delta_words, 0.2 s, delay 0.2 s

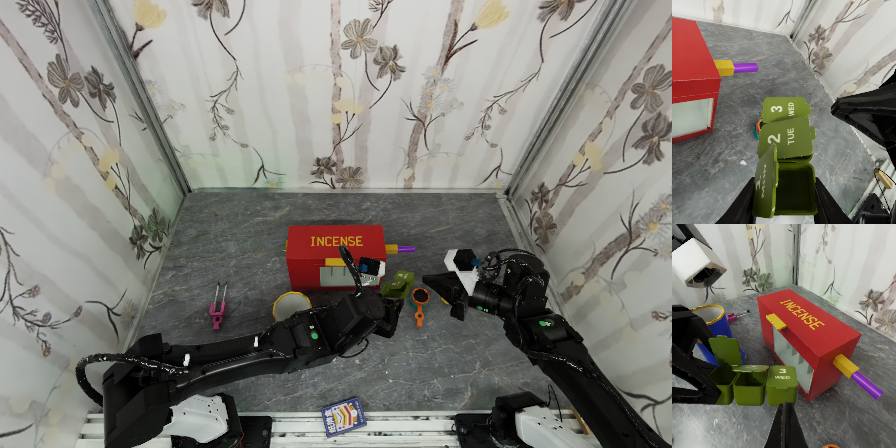R 209 649 375, -83 28 48, 50 1 87, 0. L 127 677 339, 64 47 61, 76 -46 -46, 39. Camera 891, 1 77 63, 100 -1 0

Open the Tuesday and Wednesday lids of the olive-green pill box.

R down 1 away 2 tipaway 1 L up 15 away 2 tipaway 1 ccw 1 tipright 2 close 5
